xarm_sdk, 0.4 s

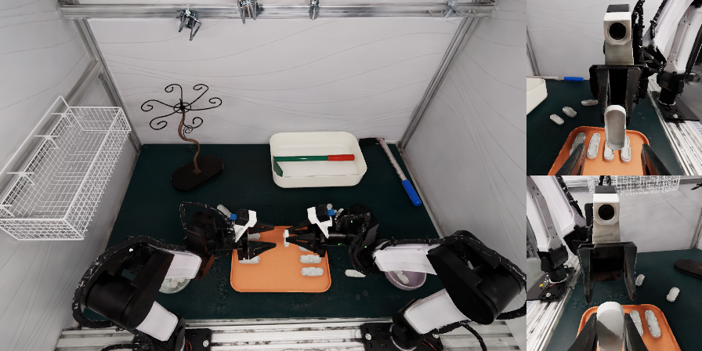R 219 -13 189, 4 100 -5, 100 -5 -7, 23. L 219 42 185, 4 -100 -1, -100 -4 3, 51. Camera -142 77 865, 65 -3 -76, -3 -100 1
right.set_servo_cartesian([219.2, -12.8, 188.7, -126.5, -85.4, 33.9])
right.set_gripper_position(212)
left.set_servo_cartesian([219.4, 42.4, 184.6, 112.9, -88.2, -20.7])
left.set_gripper_position(459)

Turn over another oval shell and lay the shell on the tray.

right.set_servo_cartesian([220.8, -9.4, 207.8, -124.3, -89.2, 31.8])
right.set_gripper_position(156)
left.set_servo_cartesian([219.0, 41.6, 184.8, 116.3, -89.5, -23.7])
left.set_gripper_position(467)
